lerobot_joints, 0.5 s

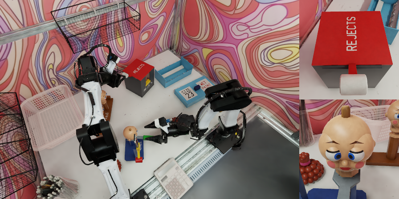R joints 63 107 21 81 3 1, 202 59 115, 51 86 -6, 86 -51 0, 55. L joints -19 127 125 -43 43 36, 504 23 238, 29 -80 -52, -94 -33 -2, 59. Camera -49 218 805, 48 -33 -81, -59 -81 -1
{"right_j1.pos": 62.9, "right_j2.pos": 106.6, "right_j3.pos": 21.2, "right_j4.pos": 81.5, "right_j5.pos": 3.2, "right_j6.pos": 0.9, "right_grip.pos": 59, "left_j1.pos": -19.0, "left_j2.pos": 127.0, "left_j3.pos": 124.5, "left_j4.pos": -43.1, "left_j5.pos": 42.5, "left_j6.pos": 35.8, "left_grip.pos": 63}

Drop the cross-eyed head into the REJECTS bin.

{"right_j1.pos": 62.9, "right_j2.pos": 107.5, "right_j3.pos": 20.1, "right_j4.pos": 78.1, "right_j5.pos": 2.3, "right_j6.pos": 1.2, "right_grip.pos": 60, "left_j1.pos": -18.9, "left_j2.pos": 128.2, "left_j3.pos": 126.1, "left_j4.pos": -45.2, "left_j5.pos": 42.6, "left_j6.pos": 36.4, "left_grip.pos": 64}
